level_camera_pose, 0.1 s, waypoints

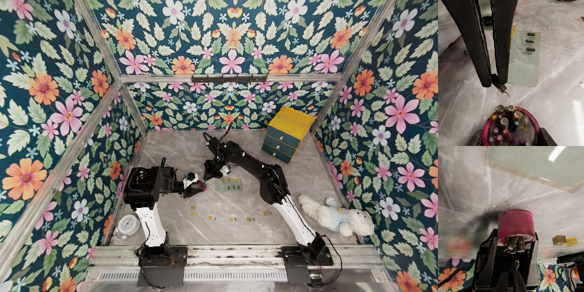R -76 828 450, -55 79 -25, 39 -2 -92, 4. L -108 879 430, 92 35 20, 21 -1 -98, 45. Camera 906, -1 78 63, 100 1 0
R481707363445579475539498408004 L473720357592535520521499402045

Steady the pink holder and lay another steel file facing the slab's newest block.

R484704363445580475539498408000 L473720357591536520521499402070
